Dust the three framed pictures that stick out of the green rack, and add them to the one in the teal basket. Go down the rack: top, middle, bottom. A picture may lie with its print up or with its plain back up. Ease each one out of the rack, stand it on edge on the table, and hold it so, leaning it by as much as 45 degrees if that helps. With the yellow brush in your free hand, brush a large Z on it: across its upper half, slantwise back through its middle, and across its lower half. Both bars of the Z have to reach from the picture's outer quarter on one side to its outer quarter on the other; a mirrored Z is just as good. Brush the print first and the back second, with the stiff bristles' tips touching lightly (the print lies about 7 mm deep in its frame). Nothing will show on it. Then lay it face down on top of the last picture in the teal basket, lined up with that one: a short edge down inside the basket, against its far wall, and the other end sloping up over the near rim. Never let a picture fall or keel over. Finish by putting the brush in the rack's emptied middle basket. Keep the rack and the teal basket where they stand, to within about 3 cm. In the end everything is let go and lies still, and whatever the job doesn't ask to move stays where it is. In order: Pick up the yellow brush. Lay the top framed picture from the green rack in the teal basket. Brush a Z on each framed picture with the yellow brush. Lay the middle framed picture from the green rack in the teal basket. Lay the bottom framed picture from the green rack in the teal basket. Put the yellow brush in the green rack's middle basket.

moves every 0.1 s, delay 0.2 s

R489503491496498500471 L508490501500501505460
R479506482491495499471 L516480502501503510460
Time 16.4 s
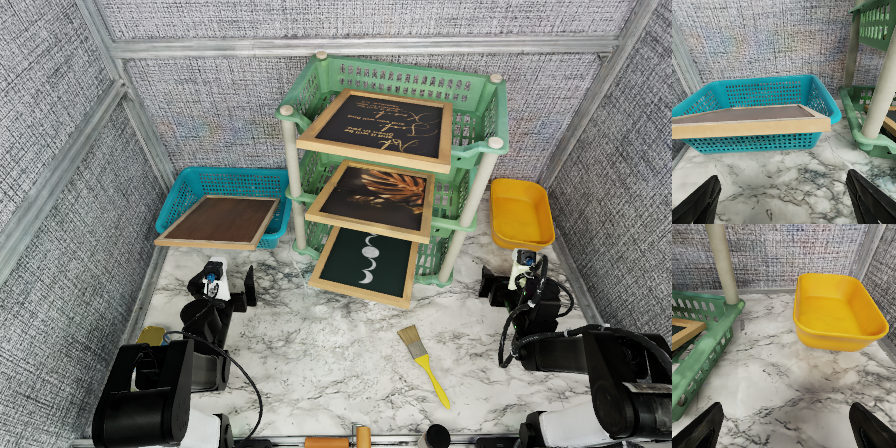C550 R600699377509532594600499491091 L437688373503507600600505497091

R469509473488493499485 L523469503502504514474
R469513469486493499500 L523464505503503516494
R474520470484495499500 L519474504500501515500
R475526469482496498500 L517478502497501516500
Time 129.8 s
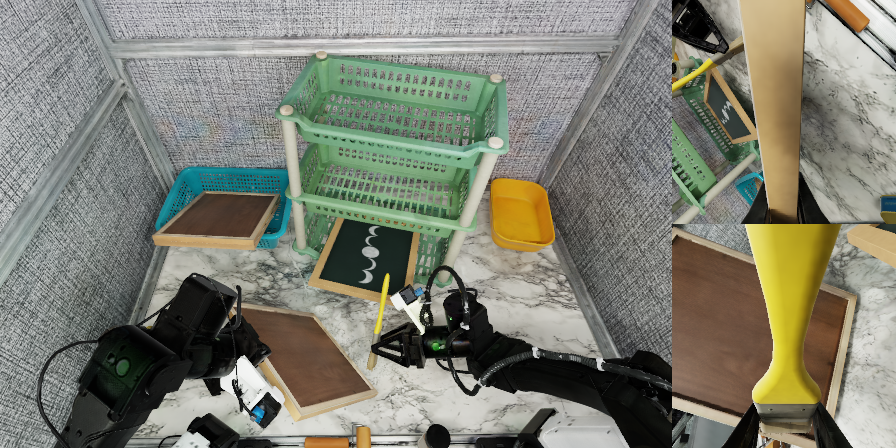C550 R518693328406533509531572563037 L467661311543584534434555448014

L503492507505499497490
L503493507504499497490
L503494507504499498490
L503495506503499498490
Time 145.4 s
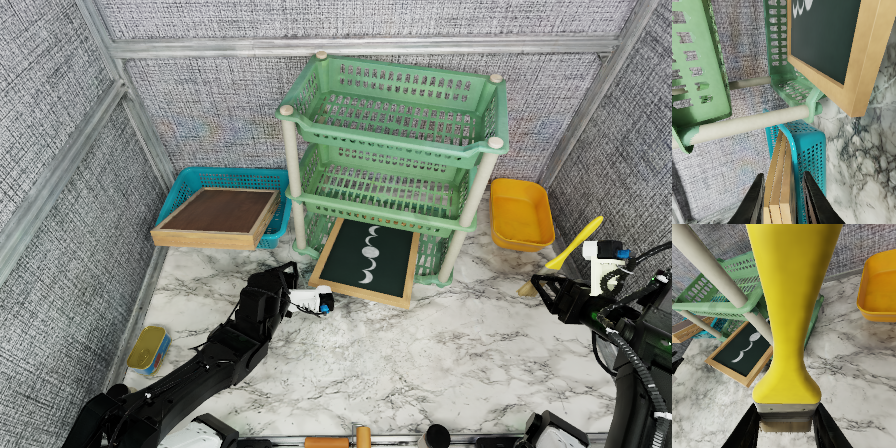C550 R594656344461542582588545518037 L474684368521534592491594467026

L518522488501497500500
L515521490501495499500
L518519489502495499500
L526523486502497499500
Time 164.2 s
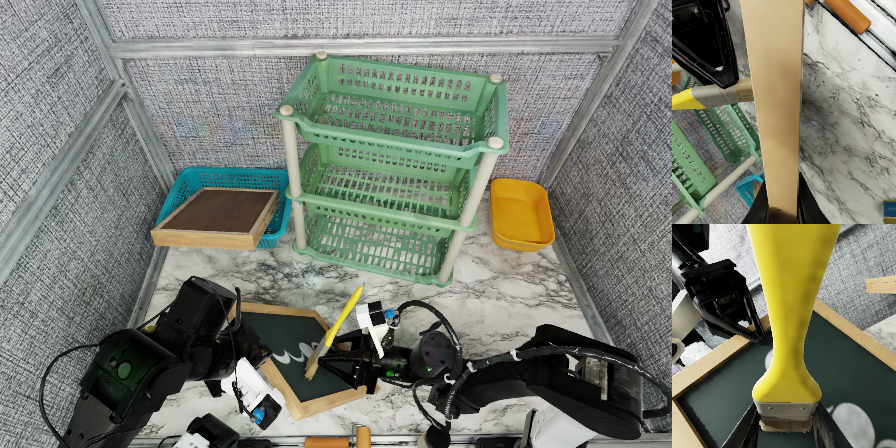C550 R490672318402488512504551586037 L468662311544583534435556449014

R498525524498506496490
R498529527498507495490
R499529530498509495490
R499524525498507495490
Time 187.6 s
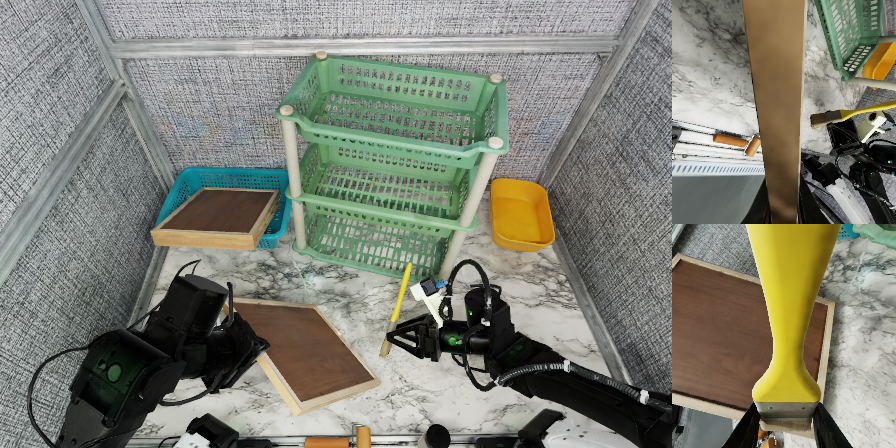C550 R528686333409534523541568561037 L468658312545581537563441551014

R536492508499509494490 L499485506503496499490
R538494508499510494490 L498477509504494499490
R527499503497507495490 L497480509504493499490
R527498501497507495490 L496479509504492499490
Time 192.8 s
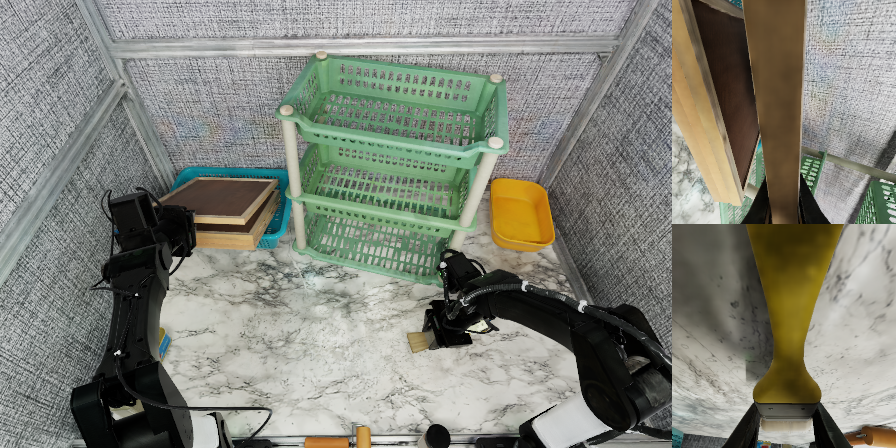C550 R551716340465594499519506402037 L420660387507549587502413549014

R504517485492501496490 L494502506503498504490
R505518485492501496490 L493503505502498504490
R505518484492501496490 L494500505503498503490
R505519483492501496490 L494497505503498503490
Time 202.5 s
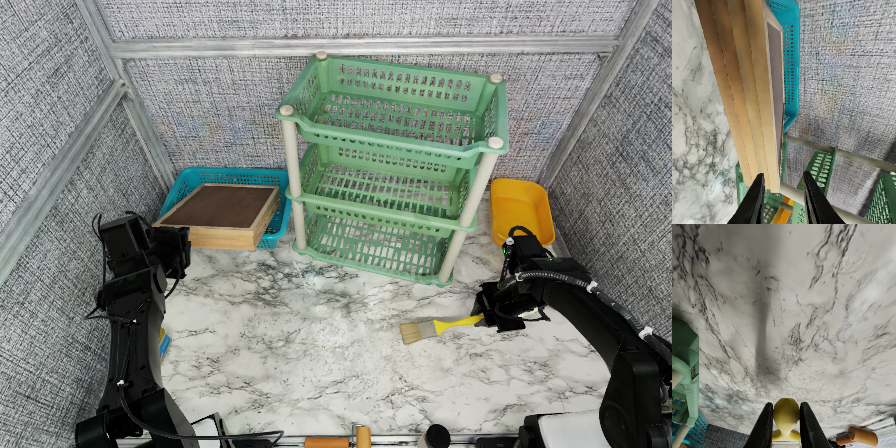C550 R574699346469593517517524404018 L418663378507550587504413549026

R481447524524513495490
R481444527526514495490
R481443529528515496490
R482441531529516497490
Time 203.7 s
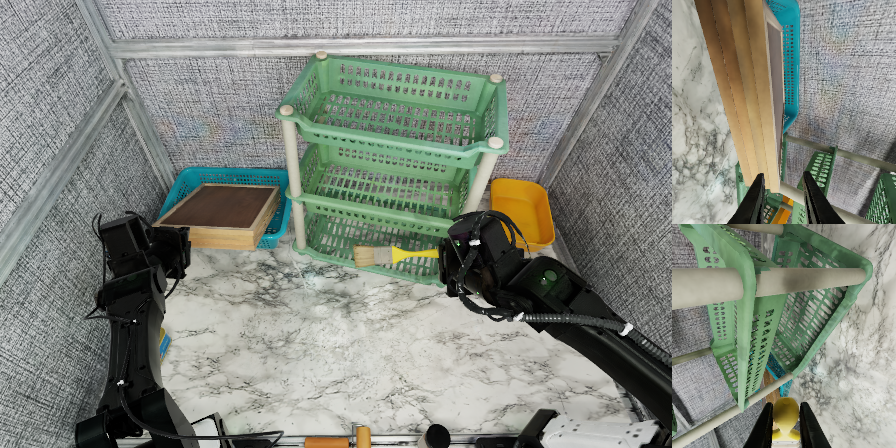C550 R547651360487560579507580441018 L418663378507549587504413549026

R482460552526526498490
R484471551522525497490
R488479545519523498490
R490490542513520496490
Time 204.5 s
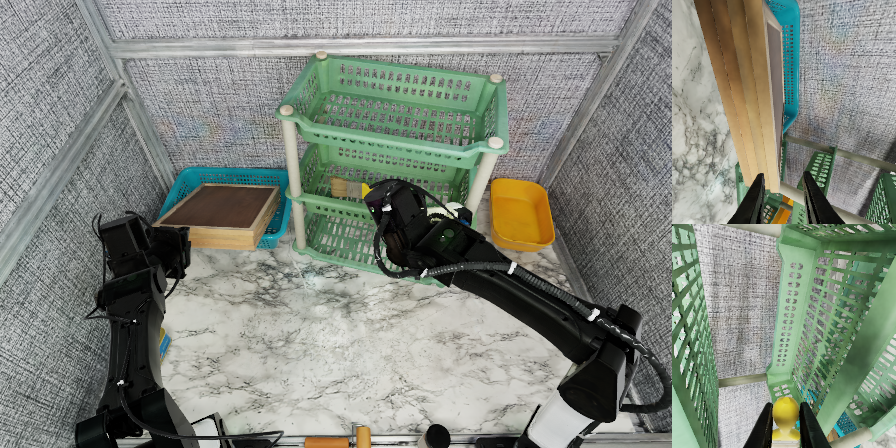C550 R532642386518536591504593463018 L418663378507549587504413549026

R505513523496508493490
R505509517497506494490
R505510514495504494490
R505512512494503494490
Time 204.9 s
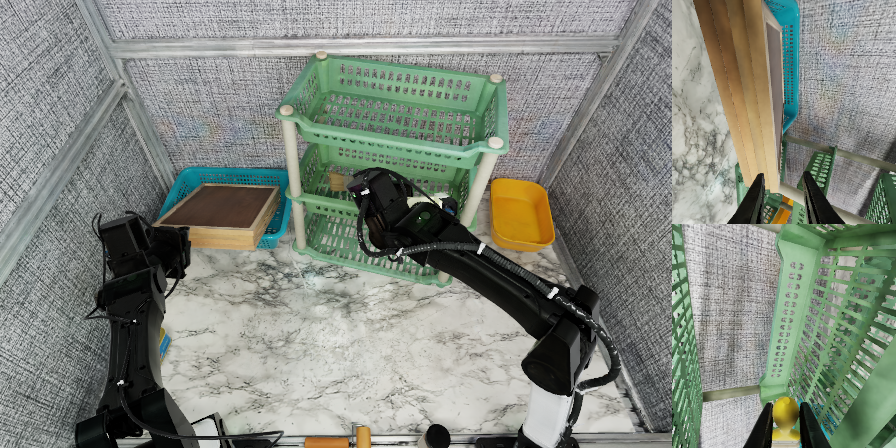C550 R531646393524540588508590457018 L418663378507549587504413549026

R504513513493502494490
R504516512492500494490
R504518510490499494490
R504516509492500495490
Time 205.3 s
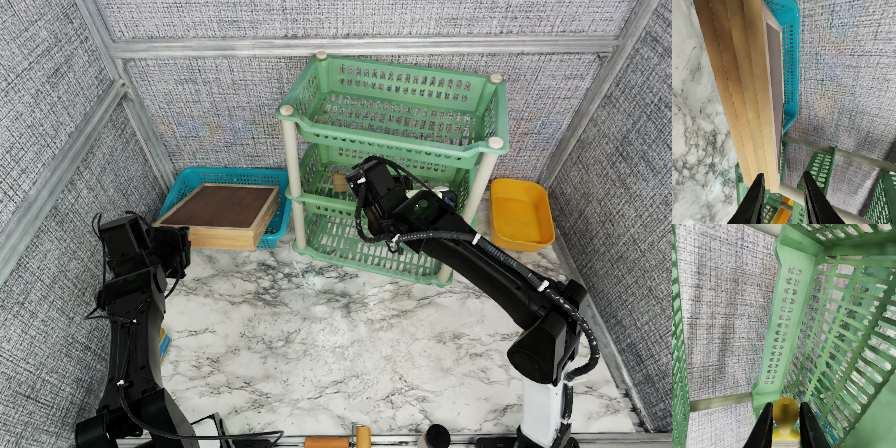C550 R533647395526546585512586450018 L418663378507549587504413549026

R503514508493500496490
R503515507492499496490
R501514507494500496490
R501512507497501497490
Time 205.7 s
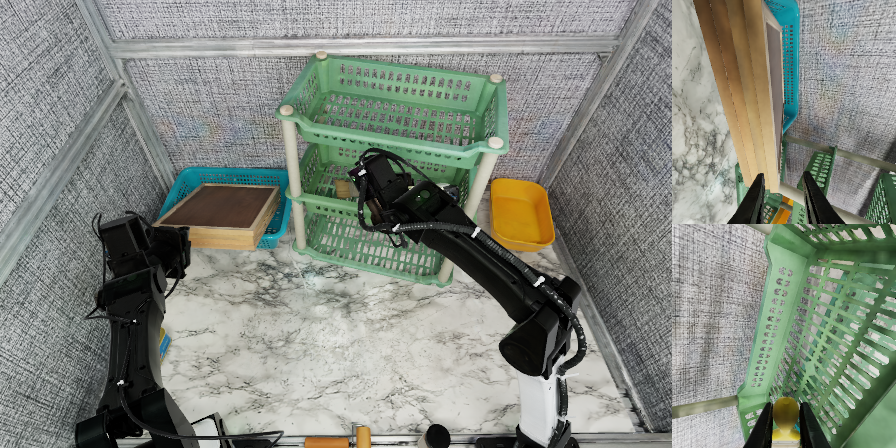C550 R534649396525552582515582444018 L418663378507549587504413549026

R500511507499501497490
R499509507
R499508508
R500508508501502498490
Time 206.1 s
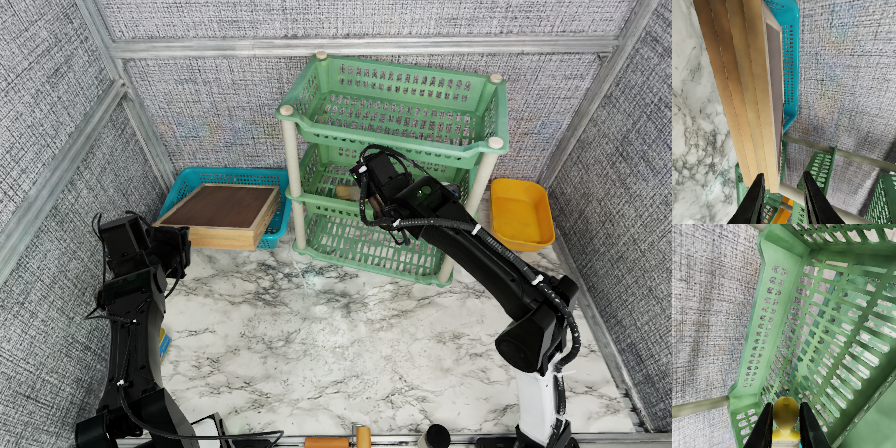C550 R534649396525554580516579441018 L418663378507549587504413549026

R500507508502502498490
R500503507502502499490
R501500504502502499490
R502500502
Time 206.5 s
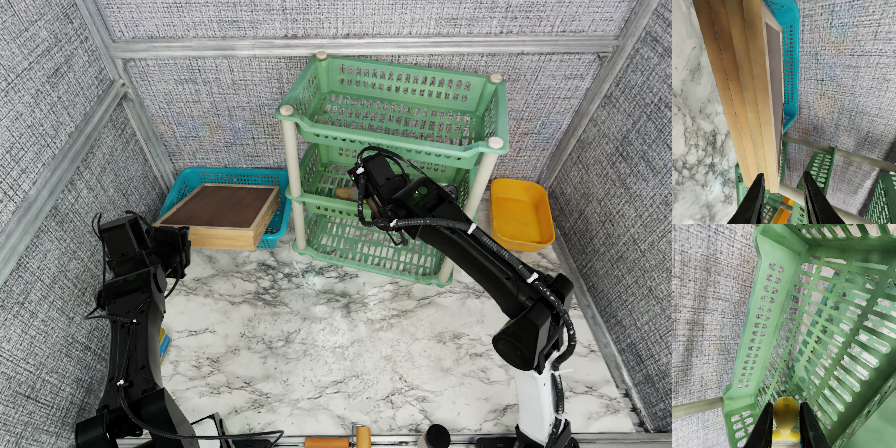C550 R534651397525554580517579441018 L418663378507549587504413549026

R502499501
R502500500
hold
hold
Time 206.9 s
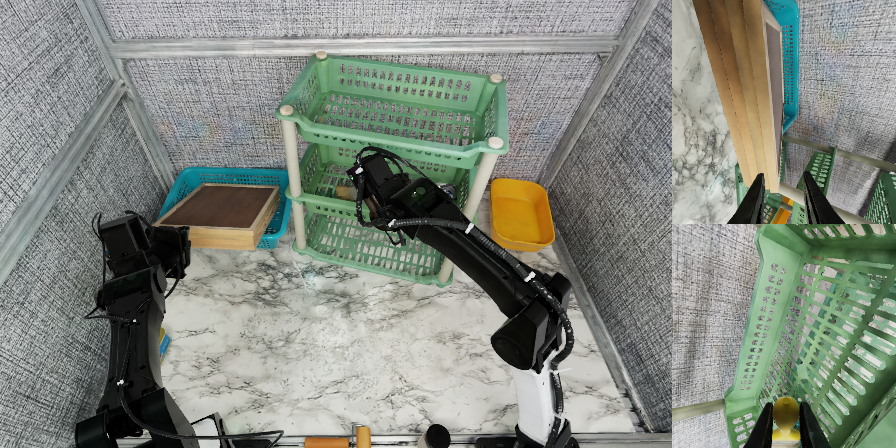C550 R534652398527553580517580442018 L418663378507549587504413549026

hold
hold
R500500500500500500514
R500500500500500500513
R500500500500500500512
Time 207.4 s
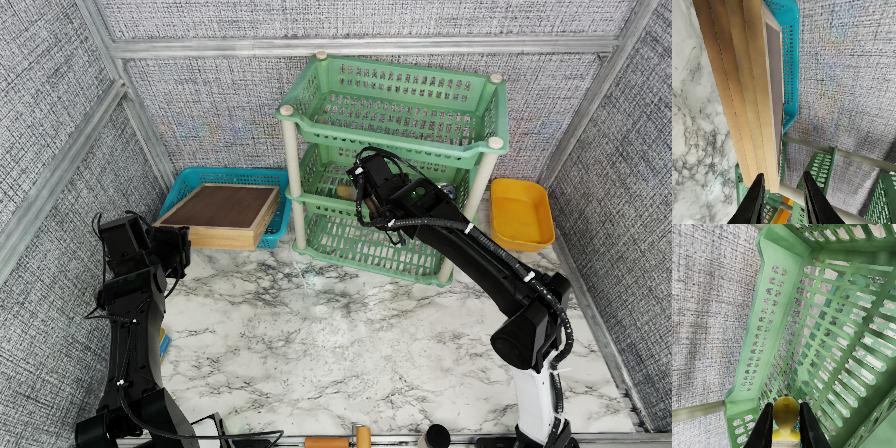C550 R534651398527553580517580442018 L418663378507549587504413549026

hold
hold
hold
R499498499503501501500
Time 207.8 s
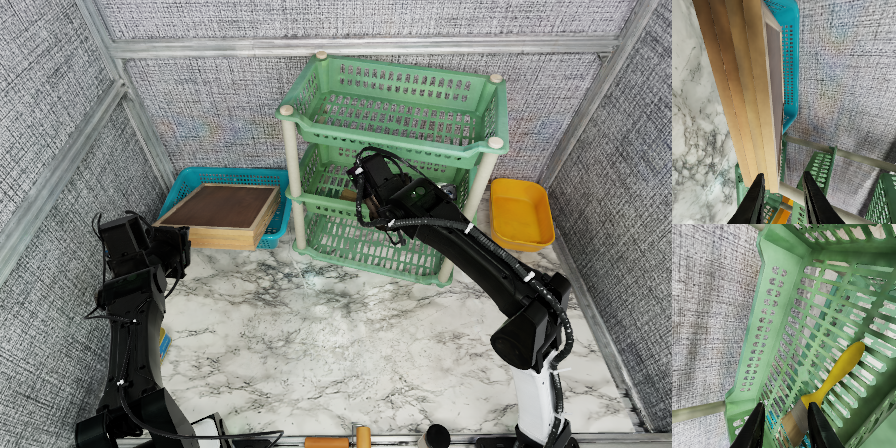C550 R534651398528553580517580442030 L418663378507549587504413549026

R498495498506502502500
R496492496510503503500
R495485493514503506500
R494474486519503509500
R493469480521502511500
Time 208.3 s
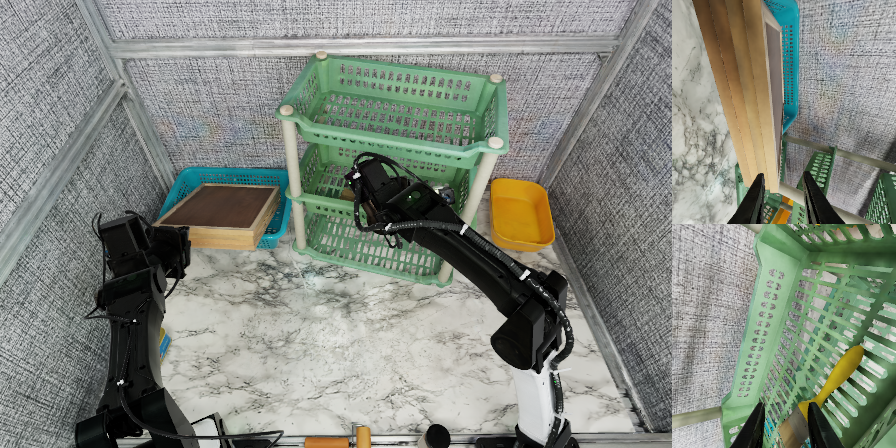C550 R534653398531547583515583447030 L418663378507549587504413549026

R499460468521500515500
R505451460521498518500
R514450456516494519500
R517453456512491519500
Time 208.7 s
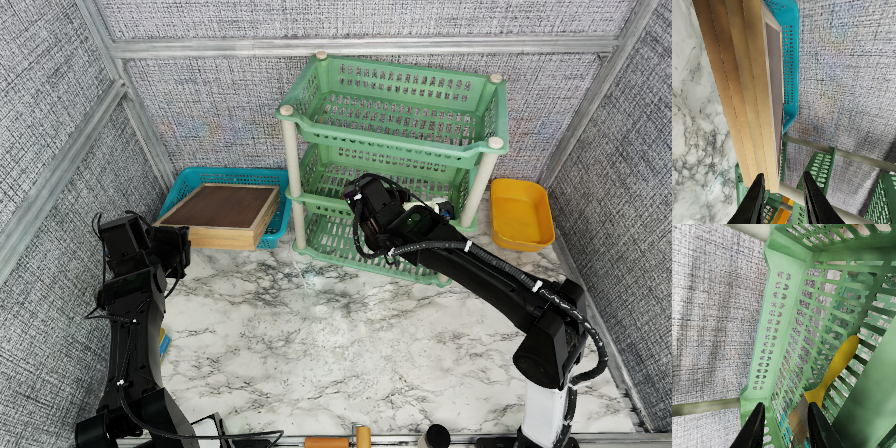C550 R534651390528538588511590457030 L418663378507549587504413549026

R515465461507490516500
R511485463499486514500
R509501465493483511500
R505508471491483509500
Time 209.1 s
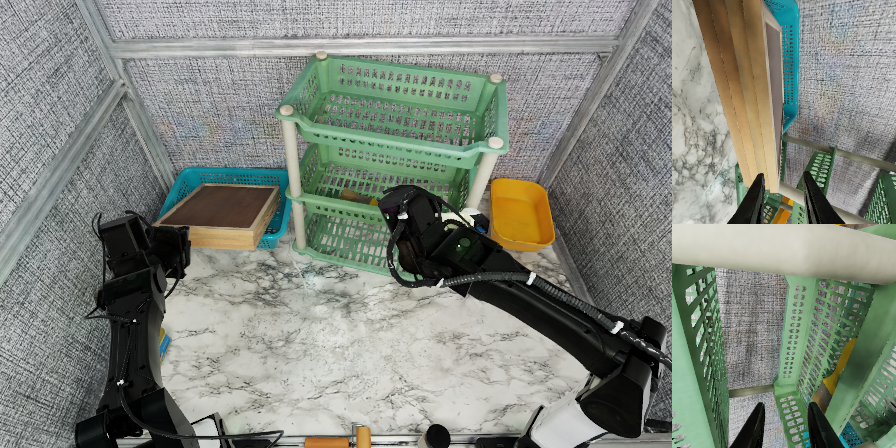C550 R542638376516533593500594466030 L418663378507549587504413549026

R506513474490485507500
R505516478489487506500
R506520480489488505500
R504516482490489504500
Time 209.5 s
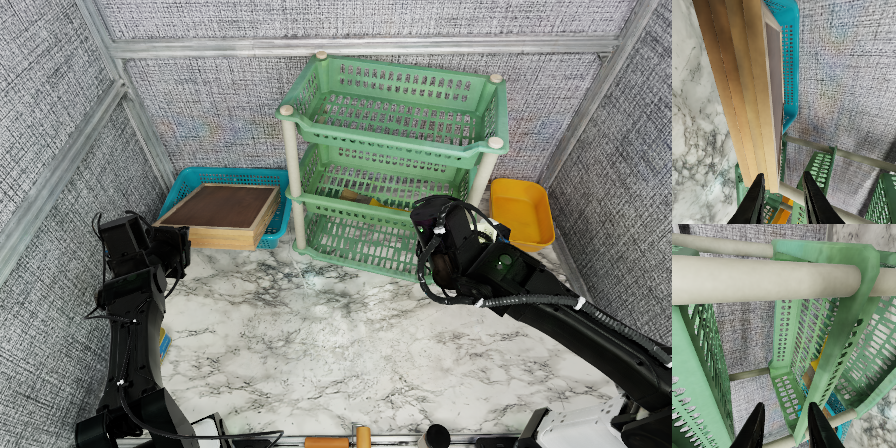C550 R546641370505540591499591460030 L418663378507549587504413549026

R502513484492491504500
R500510486493492504500
R500510488494493504500
R501509489494493504500
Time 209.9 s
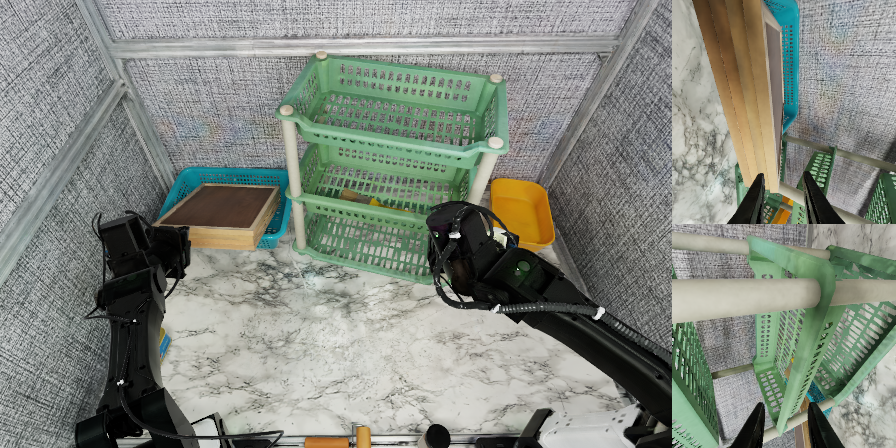C550 R548645367500548588500588452030 L418663378507549587504413549026

R502508489495494504500
R502506488495494504500
R501506488495494504500
R499503490497494504500
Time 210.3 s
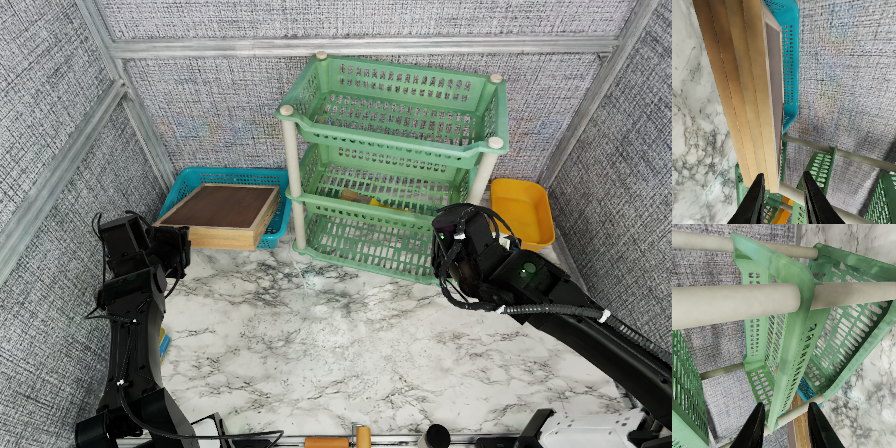C550 R549648366497552585501585448030 L418663378507549587504413549026

R498502491498495503500
R497500492499496503500
R497499493499496503500
R497499493499496503500
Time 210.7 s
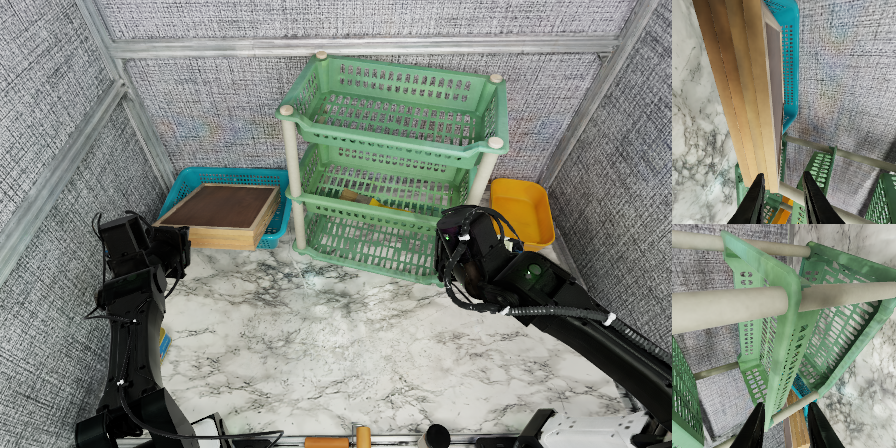C550 R550649365496554584501584446030 L418663378507549587504413549026

R497499493499496503500
R498498494499497502500
R499499497
hold
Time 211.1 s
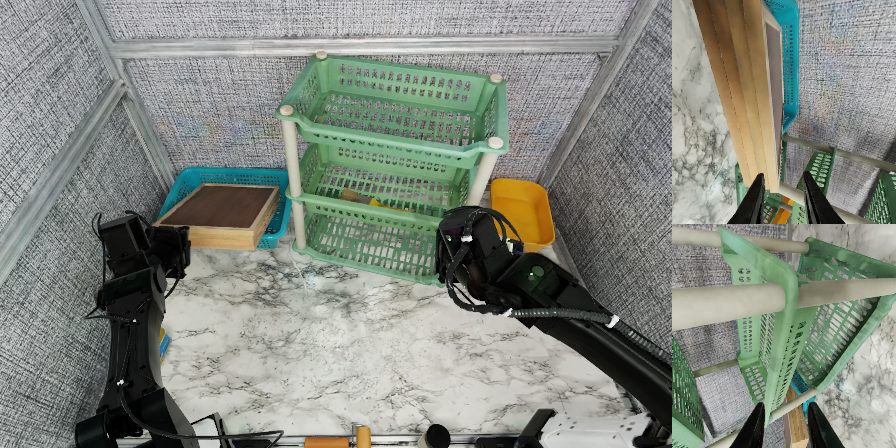C550 R550649364493554584500584446030 L418663378507549587504413549026

hold
hold
hold
hold
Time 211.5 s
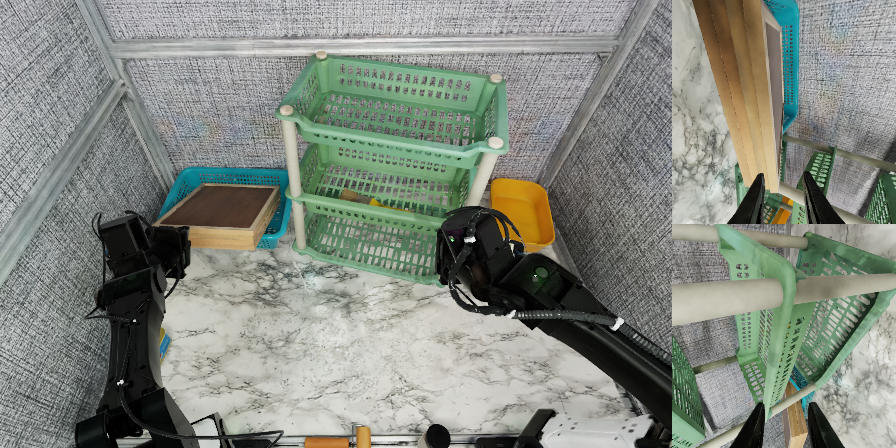C550 R549649363491555583501583445030 L418663378507549587504413549026

hold
hold
hold
hold
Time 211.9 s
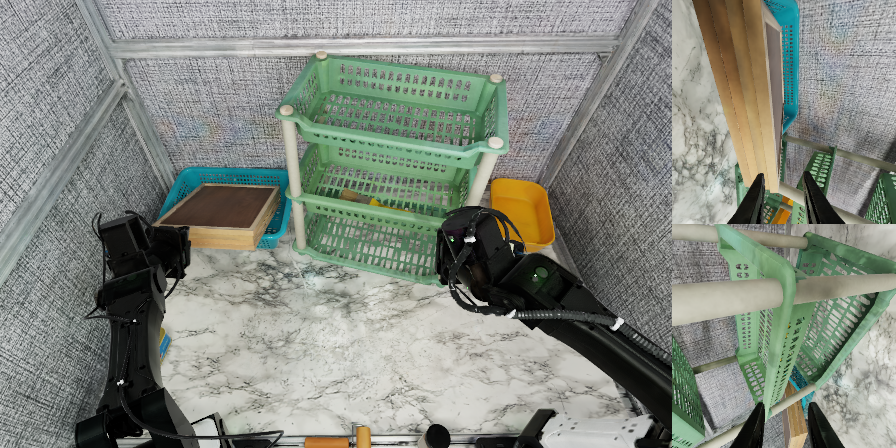C550 R549649363491555583501583445030 L418663378507549587504413549026

hold
hold
hold
hold
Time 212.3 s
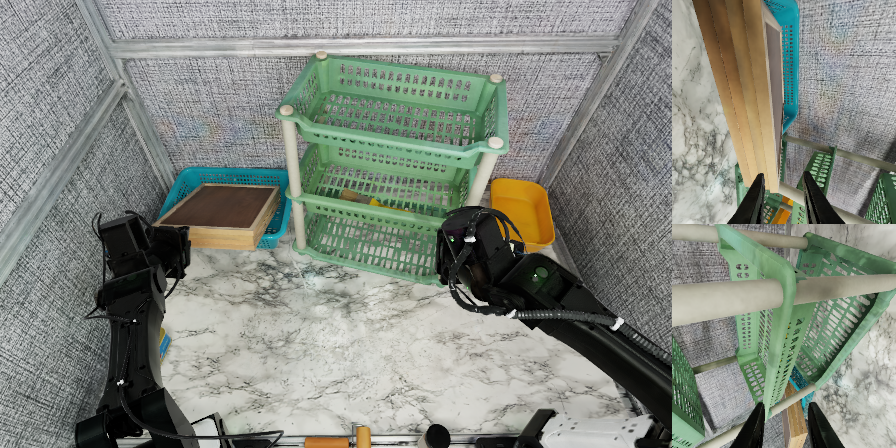C550 R549649363491555583501583445030 L418663378507549587504413549026

hold
hold
hold
hold
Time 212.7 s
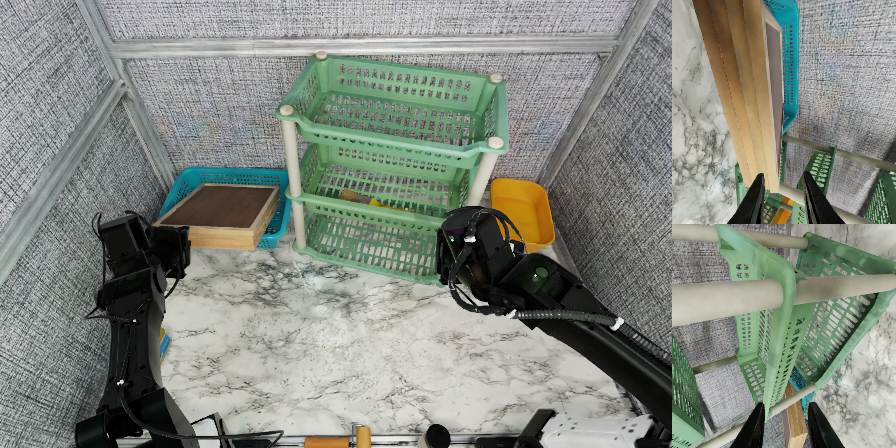C550 R549649363491555583501583445030 L418663378507549587504413549026

done
